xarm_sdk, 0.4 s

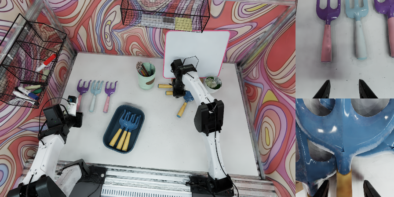R 483 -137 20, 5 -4 -100, -100 -8 -5, 48. L 274 390 87, 63 6 -78, -2 -100 -9, 43. Camera 35 18 857, 42 2 -90, 9 -100 2
right.set_servo_cartesian([482.6, -136.8, 19.8, -177.1, -2.5, -85.8])
right.set_gripper_position(445)
left.set_servo_cartesian([274.1, 390.1, 86.9, -173.3, -38.4, -5.1])
left.set_gripper_position(393)

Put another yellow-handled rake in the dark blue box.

right.set_servo_cartesian([482.6, -133.8, 15.2, -176.6, -2.6, -85.8])
right.set_gripper_position(447)
left.set_servo_cartesian([274.6, 390.9, 88.5, -172.8, -38.7, -5.3])
left.set_gripper_position(399)
